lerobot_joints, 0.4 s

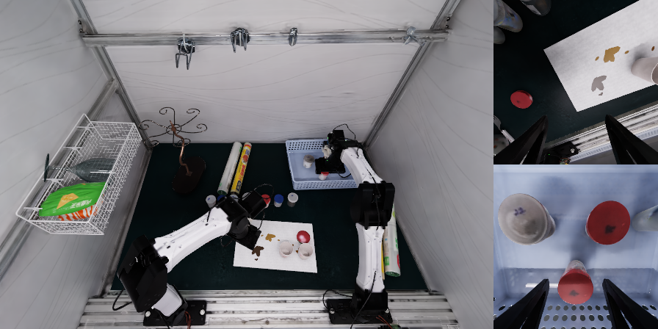R joints 0 140 128 -62 0 -1, 541 -300 57, 27 0 -96, 2 -100 0, 74. L joints -48 91 72 -63 -3 -18, 216 83 113, 11 -7 -99, -48 -88 1, 81. Camera -83 62 905, 62 0 -78, -1 -100 -1
{"right_j1.pos": 0.2, "right_j2.pos": 140.0, "right_j3.pos": 128.3, "right_j4.pos": -62.1, "right_j5.pos": 0.1, "right_j6.pos": -0.7, "right_grip.pos": 79, "left_j1.pos": -47.6, "left_j2.pos": 90.8, "left_j3.pos": 72.2, "left_j4.pos": -63.4, "left_j5.pos": -2.5, "left_j6.pos": -18.3, "left_grip.pos": 87}

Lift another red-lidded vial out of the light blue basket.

{"right_j1.pos": 0.2, "right_j2.pos": 140.1, "right_j3.pos": 128.3, "right_j4.pos": -62.1, "right_j5.pos": 0.1, "right_j6.pos": -0.7, "right_grip.pos": 79, "left_j1.pos": -24.4, "left_j2.pos": 88.1, "left_j3.pos": 65.8, "left_j4.pos": -64.9, "left_j5.pos": 0.2, "left_j6.pos": -4.4, "left_grip.pos": 87}
